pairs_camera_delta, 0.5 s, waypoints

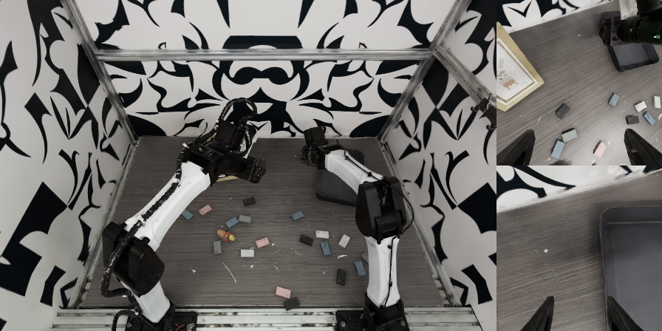R 254 -31 1052, 14 0 99, 97 22 -13, 48. L 5 5 812, 43 8 90, 85 29 -44, 87. Camera 900, 1 -62 -79

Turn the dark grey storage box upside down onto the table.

R: position x=+23 y=+10 z=+19 rotation rx=-3.9 ry=+6.1 rz=-5.3 grip=+1 | L: position x=+0 y=+0 z=+0 rotation rx=+0.1 ry=+0.1 rz=+0.1 grip=-1
